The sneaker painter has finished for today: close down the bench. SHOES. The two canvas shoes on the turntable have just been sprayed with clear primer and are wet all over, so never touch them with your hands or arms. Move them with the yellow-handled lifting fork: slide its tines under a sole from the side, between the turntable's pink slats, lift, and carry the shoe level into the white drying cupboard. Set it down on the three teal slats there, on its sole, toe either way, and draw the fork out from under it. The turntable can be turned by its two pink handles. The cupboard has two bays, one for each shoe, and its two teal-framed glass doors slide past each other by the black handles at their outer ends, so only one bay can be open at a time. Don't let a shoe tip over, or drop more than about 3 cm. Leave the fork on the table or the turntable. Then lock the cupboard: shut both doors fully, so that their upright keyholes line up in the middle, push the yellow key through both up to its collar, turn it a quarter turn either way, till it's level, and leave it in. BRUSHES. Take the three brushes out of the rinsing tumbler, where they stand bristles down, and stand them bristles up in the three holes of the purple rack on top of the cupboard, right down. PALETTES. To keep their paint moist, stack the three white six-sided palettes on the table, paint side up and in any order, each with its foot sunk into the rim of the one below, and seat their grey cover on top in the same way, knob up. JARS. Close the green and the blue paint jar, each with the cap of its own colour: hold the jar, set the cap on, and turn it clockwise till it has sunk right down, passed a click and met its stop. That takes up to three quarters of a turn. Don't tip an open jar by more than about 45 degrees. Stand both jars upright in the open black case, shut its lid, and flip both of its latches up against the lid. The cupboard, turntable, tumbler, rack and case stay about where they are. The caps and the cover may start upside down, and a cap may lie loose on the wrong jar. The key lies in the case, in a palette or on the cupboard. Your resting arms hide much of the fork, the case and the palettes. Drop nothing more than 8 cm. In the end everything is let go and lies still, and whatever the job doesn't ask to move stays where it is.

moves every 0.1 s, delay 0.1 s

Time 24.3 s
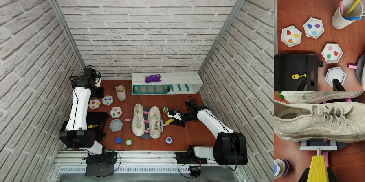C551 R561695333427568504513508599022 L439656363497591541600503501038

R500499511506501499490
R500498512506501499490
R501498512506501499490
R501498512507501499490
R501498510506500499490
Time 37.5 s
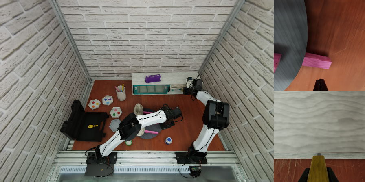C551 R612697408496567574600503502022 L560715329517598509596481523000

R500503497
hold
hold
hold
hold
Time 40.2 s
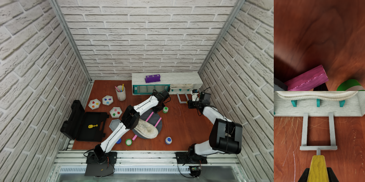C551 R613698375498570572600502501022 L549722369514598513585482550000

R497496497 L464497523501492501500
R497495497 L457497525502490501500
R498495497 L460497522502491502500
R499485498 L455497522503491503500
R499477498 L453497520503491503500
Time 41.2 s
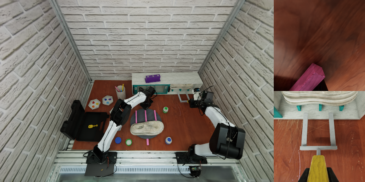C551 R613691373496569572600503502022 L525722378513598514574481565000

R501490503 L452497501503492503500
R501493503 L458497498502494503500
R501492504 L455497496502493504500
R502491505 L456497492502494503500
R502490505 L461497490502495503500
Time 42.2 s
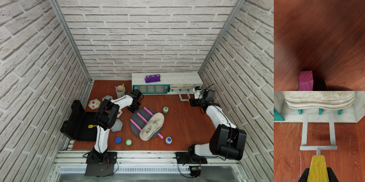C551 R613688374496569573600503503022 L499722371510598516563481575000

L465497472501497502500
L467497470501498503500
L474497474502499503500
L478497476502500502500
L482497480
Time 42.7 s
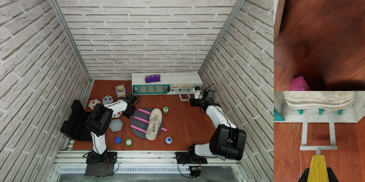C551 R613688374496569573600503503022 L489722359510598516561482577000

L484497482
L486497483502501502500
L486497482502501502500
L489497488502501502500
L491497493
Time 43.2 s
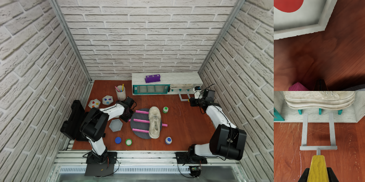C551 R613688374496569573600503503022 L485722352510598516562482577000

L494490499
L494483501
L494483501
L495478502503501501500
L496476504504501501500
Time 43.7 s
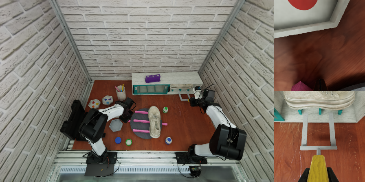C551 R613688374496569573600503503022 L484721350508599514562484577000

L497475504504501501500
L498476505504501500500
L497478504504501500500
L496479503504500500500
L497478503504500500500
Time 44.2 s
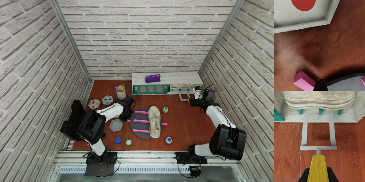C551 R613688374496569573600503503022 L484717350508599513562485577000

L498479504505500500500
L498482505505500500500
L497485505504500500500
L497487505504500500500
L498487506505500500500
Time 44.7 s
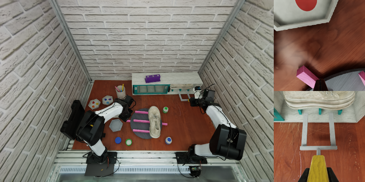C551 R613688374496569573600503503022 L484715350508599513562485577000

L498488506505500500500
L499489505504500500500
L499492504503501500500
L499497502
hold
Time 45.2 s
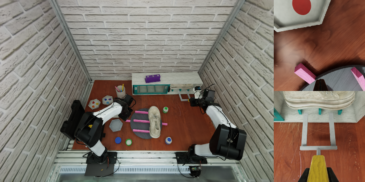C551 R613688374496569573600503502022 L484711351508598517562482576000

hold
hold
R498499489500494500490 L502497511505504504538
R497497478500488500490 L505493522509508507538
R494494464500481501490 L507489533514512510524
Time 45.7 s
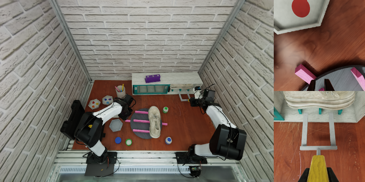C551 R613688373495569572600503504022 L483710352507598519564481574025

R489492454500475501490 L509490539515514513500
R481495449499470502490 L508494541516515514500
R476500447497468502490 L508494543517516515500
R472503446497466503490 L508492544518516515500
R471501446498466504490 L509490546518516515500
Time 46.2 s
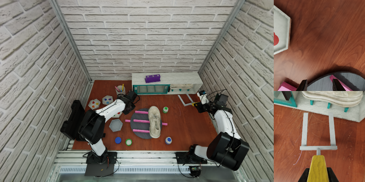C551 R616683359480569570596500528022 L486705365498593536579479558037

R470497449499465504490 L510489547519516515500
R468494451501465505490 L510489548519516515500
R465497453501465506490 L511489548520516515500
R462503453500466507490 L512488548520517514500
R459508455499467508490 L514487549520517514500
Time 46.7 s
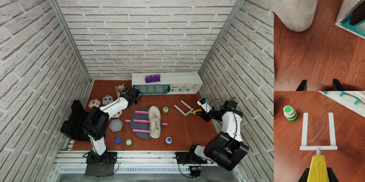C551 R612683344460572557580498560022 L488700380492583556592485536037

R458508457499468509490 L515485550521517514500
R465505468499477510490 L512489539516512510500
R465508470498479511490 L511489536515511509500
R466510472497481511490 L510489535515510508500
R465512472496482511490 L511490535514510507500
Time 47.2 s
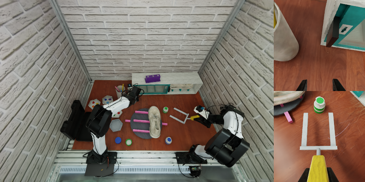C551 R606686335446573542556495582022 L491697392492570571599495516037

R467512474495485511490 L509492530512507505500
R470511477495487510490 L507494525510505503500
R472511479494489510490 L504495521509503502500
R474510480493491510490 L504496519507502501500
R475509480492492510490 L503498517506502500500
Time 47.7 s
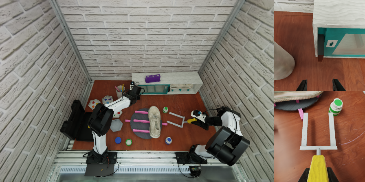C551 R601690332439572533542494591022 L494694398495563578600501506037

R477508481492493509490 L503500517506501500500
R477508481492494509490 L503500516506501500500
R478508481493495509490 L503500516505501499500
R480506482493496509490 L502501514504500499500
R482503484493498509490 L502501513504500498500
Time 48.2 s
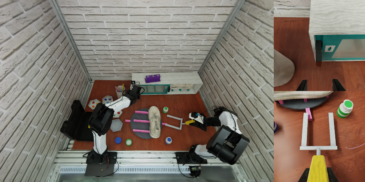C551 R598693330436572527535495594022 L494693400495560580600503504037

R483502485493498509490 L503501512504500498500
R483501485493499509490 L503501511504500498500
R483501485492499509490 L503502511503500498500
R483501485492499509490 L502503510503499498500
R485500487493500509490 L502502509503499498500
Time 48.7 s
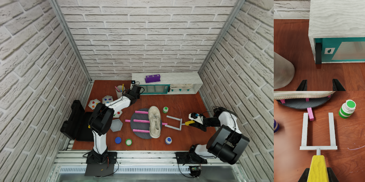C551 R597694330436572526533496594022 L494693401495559580600503503037

R488498489494500508490 L502500506502500498500
R491496493496500506490 L502497504
R494496496498501504490 L501497502
R496497499
R498498500
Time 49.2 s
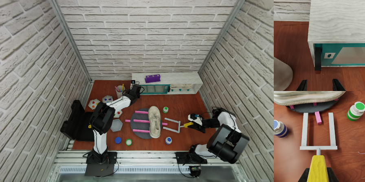C551 R594695326431569521532503595022 L494693404496557582600502504037

hold
hold
hold
hold
R497501496500501499490
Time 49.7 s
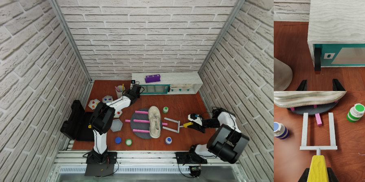C551 R594694326430568521533504594022 L495693404496557582600502504037

R494503492500503498490
R495502494501503498490
R499501498
R503501503 L499508508
R503502503 L499514518
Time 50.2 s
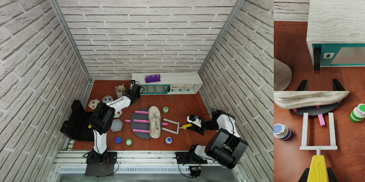C551 R591694324431569523534503594022 L495693404496557582600501504037

R494502510501497499490 L499519523
R485502516501492499490 L499520524
R478501521501489499490 L501511515
R479500524501490499490 L503501508
R481499529502491499490 L515495504504503499486
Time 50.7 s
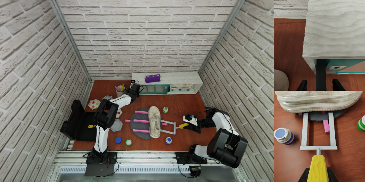C551 R584695326429569514524505597022 L493701410495560580600503505037

R481498531503492499490 L526494503505506499486
R481498529504493499490 L539495503507509499493
R481498527504494499490 L548498502507511499500
R485498523504497499490 L546499501506511498500
R484498521504499499490 L553498501506513497500
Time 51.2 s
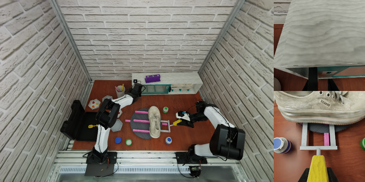C551 R575695332428569502509506599022 L500699412498556583600503501024

R482498518504500499490 L558497500507515496500
R483497517505501500490 L554497500506514496500
R484497516505502500490 L558496499507515496500
R486496515505503500490 L560496498507516496500
R487497513505502500490 L556495498507515495500
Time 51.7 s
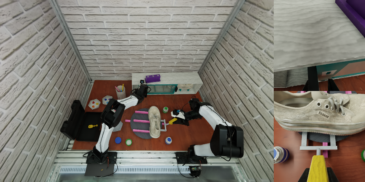C551 R567696334428569500507507599022 L514700413507552585599503490024

R488497512505502500490 L559495498507516495500
R488498512505502500490 L561494498507517495500
R490498511505502500490 L556494497507516495500
R494497511506502500490 L559494496507516495500
R498497511506502500490 L560493495507516495500
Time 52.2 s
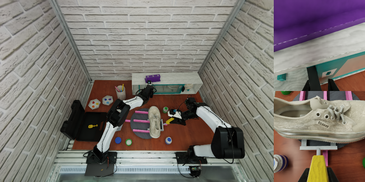C551 R563696335428569500508508599022 L530700414519547586597503477024

R499497511506501500490 L557493495507515495500
R499497511506500500490 L559493494507516495500
R499498510506500500490 L560492494508517495500
R500498509505500500490 L555492494507516495500
R500498507504500500490 L554492493507515495500
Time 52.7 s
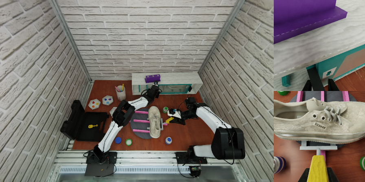C551 R562695336428569503509505599022 L547700415531541586593502465024

R500498504 L553492492506514496500
R500498502 L550492492505512496500
L545493491504509497500
L538493491503508498500
L534493492502506498500
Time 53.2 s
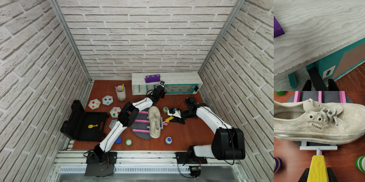C551 R562695338428569505509503600022 L561700415540537584590502457025

L527493492502506498500
L520493492502505498500
L515493491502505498500
L514493491502505498500
L507492489502505498508
